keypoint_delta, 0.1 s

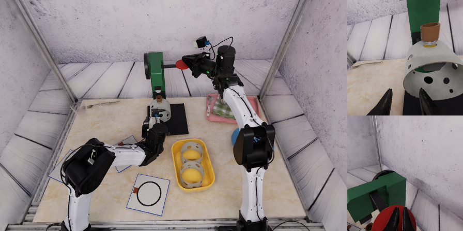R 41 474 720, -81 1 59, 59 -1 81, 4. L -118 721 597, -19 16 97, 97 19 16, 37. Camera 875, -1 76 65, 100 2 0

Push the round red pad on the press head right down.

R516544521472503425455503424 L500500501503501502495499500
